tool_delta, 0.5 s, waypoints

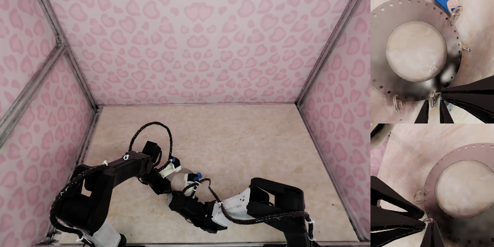R -55 851 342, -49 55 67, 79 61 8, 1. L -83 844 357, 46 88 -7, 57 -36 -74, 15. Camera 879, -1 77 64, 100 1 0

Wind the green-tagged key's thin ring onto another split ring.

R500500500500500500499 L483498504502485499501
